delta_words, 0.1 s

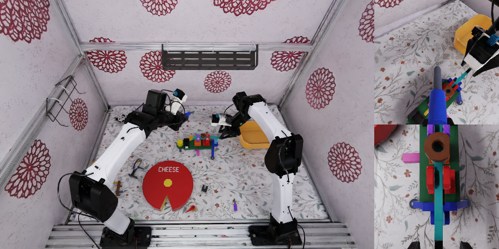R 174 732 544, -51 86 -3, -2 3 100, 34. L -11 584 518, 63 57 53, 71 -16 -68, 9. Camera 885, 0 77 64, 100 0 0

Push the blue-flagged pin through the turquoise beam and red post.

R left 9 down 10 away 1 tipaway 2 tipright 1 close 1 L right 0 close 9
